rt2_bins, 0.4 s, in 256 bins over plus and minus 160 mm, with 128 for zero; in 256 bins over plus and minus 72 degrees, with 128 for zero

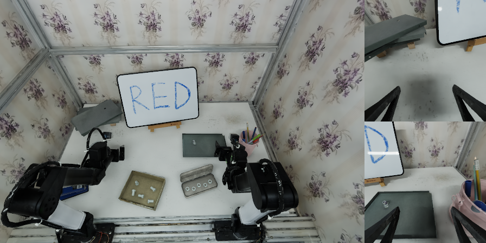R 362 -299 98, 97 1 -25, -1 -100 -5, 92. L 374 268 66, 87 1 -49, -3 -100 -8, 92. Camera -146 -66 863, 65 -2 -76, -2 -100 0

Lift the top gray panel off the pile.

0 123 144 127 125 146 136 167 137 133 141 114 117 140 115
